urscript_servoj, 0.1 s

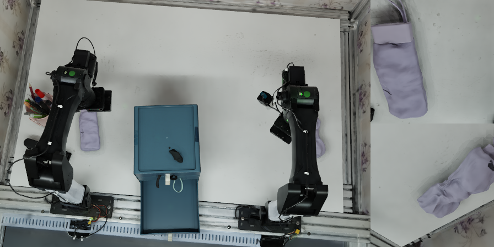R joints 2 93 92 -90 14 -54, 273 -329 201, 0 -23 -97, 83 -54 13, 87. L joints -4 96 86 -81 2 -10, 290 277 154, -1 -4 -100, 11 -99 4, 87. Camera -83 -37 1455, 26 2 -97, 8 -100 0
servoj([0.0363, 1.6287, 1.6078, -1.5779, 0.2363, -0.9342]) # right
rq_move(7) # right
servoj([-0.0707, 1.6699, 1.4944, -1.4130, 0.0428, -0.1722]) # left
rq_move(5) # left

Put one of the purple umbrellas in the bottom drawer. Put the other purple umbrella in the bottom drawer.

servoj([-0.0838, 1.7269, 1.6790, -1.5980, 0.1971, -0.7615]) # right
servoj([-0.0461, 1.6984, 1.4549, -1.3530, 0.0256, -0.1830]) # left
